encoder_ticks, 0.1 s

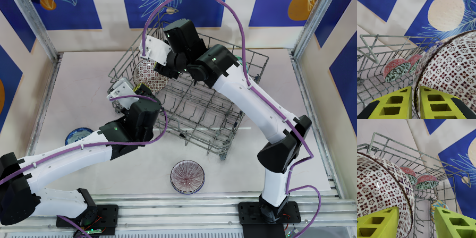R joints 46 106 122 -51 8 -37, 377 44 370, 66 49 -57, 75 -36 56, 34. L joints -53 73 53 -1 -60 -54, 323 115 297, 97 14 -19, 22 -79 58, 5. Camera -179 -4 938, 52 0 -86, -2 -100 -1
2573,3254,3439,1473,2137,1624,34,1442,2882,2653,2032,1371,1434,5

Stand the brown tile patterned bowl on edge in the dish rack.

2577,3272,3438,1491,2140,1617,26,1442,2882,2653,2032,1371,1434,0
